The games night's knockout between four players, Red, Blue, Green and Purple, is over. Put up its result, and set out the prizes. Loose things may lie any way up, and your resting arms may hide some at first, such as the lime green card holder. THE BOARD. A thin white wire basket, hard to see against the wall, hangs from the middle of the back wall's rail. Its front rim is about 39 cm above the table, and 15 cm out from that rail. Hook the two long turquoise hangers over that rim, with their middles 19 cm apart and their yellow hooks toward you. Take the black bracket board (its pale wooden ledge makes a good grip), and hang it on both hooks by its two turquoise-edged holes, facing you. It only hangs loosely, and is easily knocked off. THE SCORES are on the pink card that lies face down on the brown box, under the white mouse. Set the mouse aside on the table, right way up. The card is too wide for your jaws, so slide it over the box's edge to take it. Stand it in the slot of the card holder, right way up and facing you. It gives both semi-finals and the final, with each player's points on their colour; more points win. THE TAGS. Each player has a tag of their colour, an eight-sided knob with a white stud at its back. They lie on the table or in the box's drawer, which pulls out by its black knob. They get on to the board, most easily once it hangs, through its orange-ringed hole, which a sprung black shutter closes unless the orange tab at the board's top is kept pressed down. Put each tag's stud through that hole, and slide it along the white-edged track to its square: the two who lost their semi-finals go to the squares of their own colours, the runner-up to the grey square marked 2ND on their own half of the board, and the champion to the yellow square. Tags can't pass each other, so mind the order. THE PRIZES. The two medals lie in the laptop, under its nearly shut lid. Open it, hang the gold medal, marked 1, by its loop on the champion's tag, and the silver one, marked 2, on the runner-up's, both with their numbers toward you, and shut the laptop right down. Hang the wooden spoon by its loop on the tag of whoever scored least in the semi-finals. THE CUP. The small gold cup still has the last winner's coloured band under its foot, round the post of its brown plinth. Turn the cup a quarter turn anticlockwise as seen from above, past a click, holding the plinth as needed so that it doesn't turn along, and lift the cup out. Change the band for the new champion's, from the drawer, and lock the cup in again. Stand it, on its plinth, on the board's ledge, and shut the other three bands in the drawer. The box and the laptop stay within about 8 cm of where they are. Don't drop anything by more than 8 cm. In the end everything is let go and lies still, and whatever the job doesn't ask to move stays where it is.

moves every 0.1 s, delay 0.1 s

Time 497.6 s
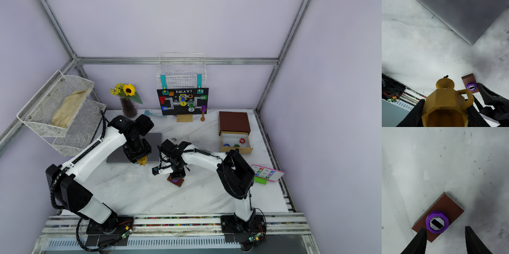C551 R480711336478598502477493597047 L445676339503600499579498562044

R505505494497499497500 L500506502
R504502497 L500506502
R502501498 L500506501
L500505500
L501503500
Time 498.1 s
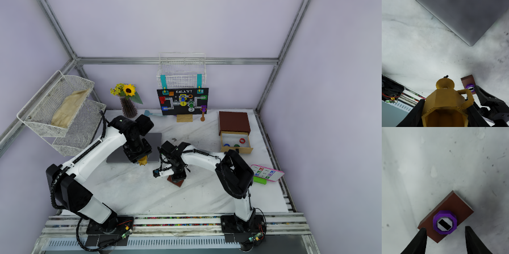C551 R481712334481598499476496597047 L445677340503600499578498563044

L501502500
hold
hold
R500504501
R500507500
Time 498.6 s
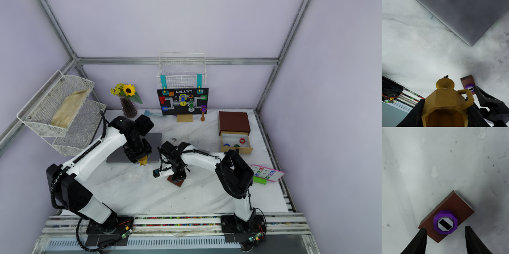C551 R481712334481598499476496597047 L445677340504600499578497563044

R500510500
R499508501
R497507502
R497507502
R497509502501499502500
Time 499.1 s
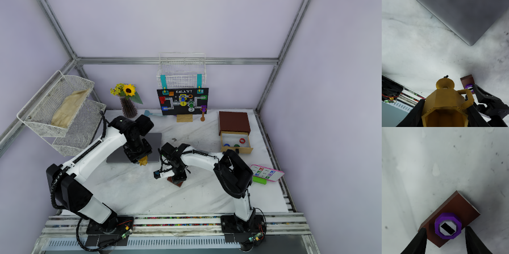C551 R482715334482598498476497597047 L445677340504600499578497563044

R498509502
R497506503
R497502503
R497500503
R498500503
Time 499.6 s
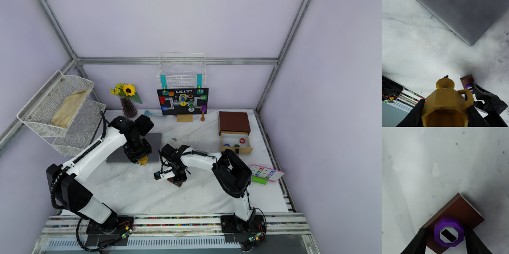C551 R482717334482598498475498597047 L445677340504600499578497563044

R498500502
R498500502
hold
R500499501501500501460
R500500501500500500460
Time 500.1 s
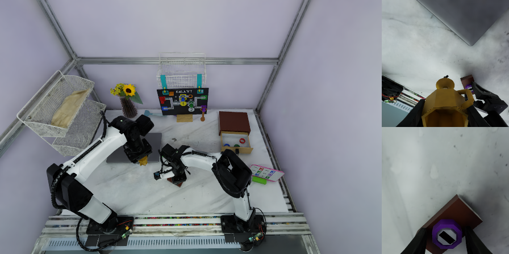C551 R481718334481598499475497597040 L445677340504600499578498563044

R501499501500500500468
R501499501500500500468
R501499500500500500468
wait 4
R500496500
R500492500
R500489500
R500485500
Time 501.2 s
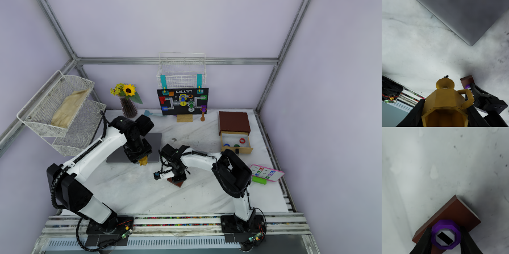C551 R481718334481598499475496597033 L445677340504600499578498563044

R500482500
R498478501
R497479503
R497481503502501502490
R496483503502501502490
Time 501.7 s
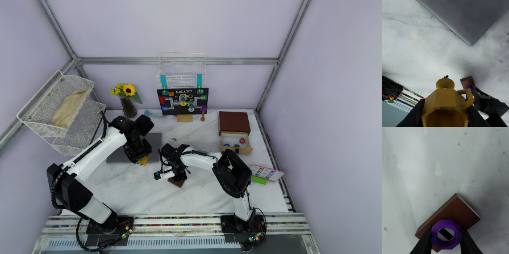C551 R483716333483599497475499597033 L445677340504600499578498563044

R496484503502501503490
R496485504502501503490
R496485504503501503490
R495486504502501503490
R496491503
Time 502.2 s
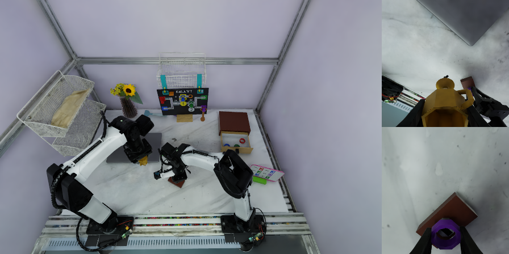C551 R482714333482598498475498597033 L445677340504600499578498563044

R498497502
hold
R501502500
R501502500
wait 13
R511499511500508499490
R521496522499516498490
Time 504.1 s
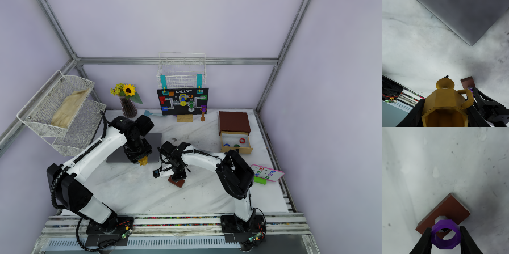C551 R481712334480598499476496597033 L445677340504600499578498563044

R535493536499527497490
R544489544499534496490
R548484548500537497490
R548481551501538497490
R547478553502538498490
